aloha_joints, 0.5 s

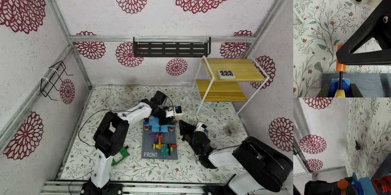R joints 38 93 17 64 18 99, 333 -113 126, 93 32 -19, -20 1 -98, 10. L joints -35 120 91 -32 36 46, 346 -65 117, -2 -71 -70, -100 3 -1, 24. Camera -74 76 833, 65 2 -76, 2 -100 -1
[-0.619, 2.087, 1.583, -0.556, 0.633, 0.804, 0.26, 0.660, 1.628, 0.301, 1.115, 0.321, 1.724, 0.11]

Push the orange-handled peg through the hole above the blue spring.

[-0.619, 2.087, 1.583, -0.556, 0.633, 0.804, 0.00, 0.670, 1.647, 0.319, 1.116, 0.304, 1.722, 0.00]
